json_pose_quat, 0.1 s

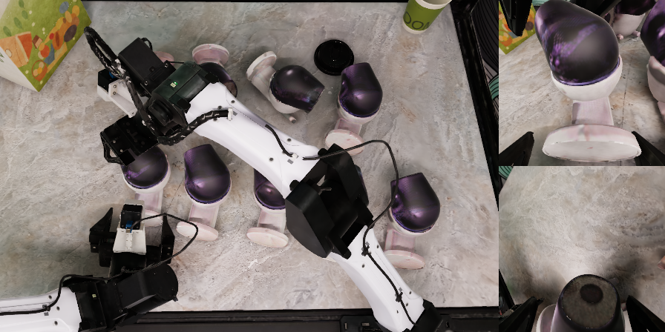R 326 171 105, -4 57 -82, 71 -56 -42, 90. L 207 161 45, 92 1 -40, -6 -98 -17, 94. Camera -1 -21 828, 37 -3 -93, -1 -100 2
{"right": {"position": [0.326, 0.171, 0.105], "rotation": [0.282, -0.879, -0.372, -0.096], "gripper": 0.090}, "left": {"position": [0.207, 0.161, 0.045], "rotation": [0.055, -0.834, 0.073, -0.544], "gripper": 0.094}}

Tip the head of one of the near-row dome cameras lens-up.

{"right": {"position": [0.329, 0.170, 0.098], "rotation": [0.276, -0.885, -0.361, -0.097], "gripper": 0.089}, "left": {"position": [0.207, 0.153, 0.044], "rotation": [0.038, -0.838, 0.072, -0.539]}}
